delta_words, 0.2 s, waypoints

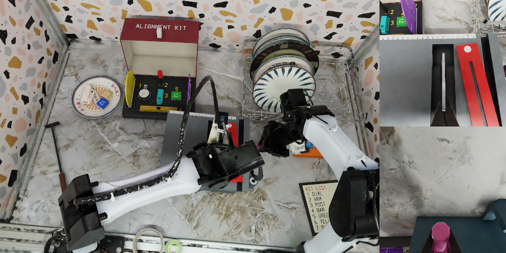R 243 818 319, -33 94 3, -11 -1 -99, 15. L 78 712 278, 6 77 64, 99 1 -11, 3. Camera 887, 1 90 43, 100 -1 0

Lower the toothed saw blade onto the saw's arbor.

R left 8 up 1 away 1 ccw 1 tipleft 2 close 15 L right 4 down 19 near 4 tipright 1 close 3
